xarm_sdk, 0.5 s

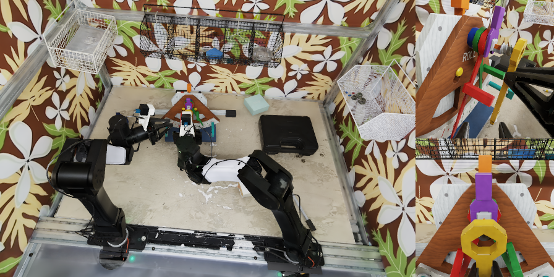R 392 99 194, 100 8 0, 8 -100 1, 12. L 384 178 174, 54 -84 -4, -82 -54 20, 29. Camera -158 2 876, 57 2 -82, 8 -100 3
right.set_servo_cartesian([392.0, 99.3, 194.2, 83.7, -89.6, 100.8])
right.set_gripper_position(107)
left.set_servo_cartesian([384.4, 178.4, 174.1, 101.1, -78.4, 22.2])
left.set_gripper_position(258)

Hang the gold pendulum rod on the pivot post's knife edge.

right.set_servo_cartesian([399.5, 99.9, 192.6, 94.6, -89.4, 90.4])
right.set_gripper_position(0)
left.set_servo_cartesian([384.2, 178.3, 174.1, 101.0, -78.4, 22.2])
left.set_gripper_position(264)
